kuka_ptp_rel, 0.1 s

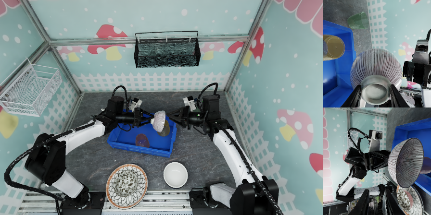R joints 8 68 57 -20 -60 56, 287 -116 305, 30 92 -27, 2 -29 -96, 24. L joints -28 94 62 6 50 -60, 329 -16 229, 15 -94 -30, -11 -32 94, 41. Camera -129 -76 880, 63 0 -77, -1 -100 -1

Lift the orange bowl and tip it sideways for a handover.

R: PTP_REL {A1 2.37, A2 -1.34, A3 0.25, A4 -4.23, A5 3.50, A6 -2.03}
L: PTP_REL {A1 -0.18, A2 -0.06, A3 1.64, A4 -3.68, A5 -1.96, A6 3.48}
L: GRIP(26.2)
